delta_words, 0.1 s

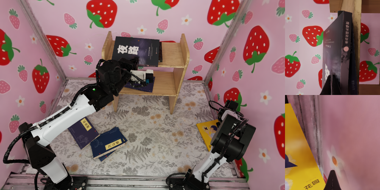R 534 814 396, 55 83 0, 83 -55 2, 0. L -23 406 529, 44 0 90, 0 100 0, 3. Camera 872, 1 77 64, 100 -1 0

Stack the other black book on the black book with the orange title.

R right 1 down 19 away 1 tipaway 0 L up 8 near 1 tipleft 1 open 1
